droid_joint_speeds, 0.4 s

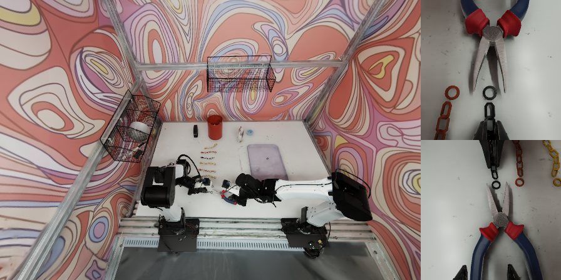R joints 67 86 43 -9 -4 -5, 132 42 66, 17 59 -79, 96 -29 0, 34. L joints -2 91 34 -40 44 100, 180 179 14, -11 -69 -71, -99 16 0, 9. Camera -154 115 880, 63 3 -78, 0 -100 -4

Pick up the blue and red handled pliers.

[0.30, 0.15, 0.17, -0.13, 0.39, 0.57, 0.56, 0.00, 0.00, 0.00, 0.00, 0.00, 0.00, 0.94]
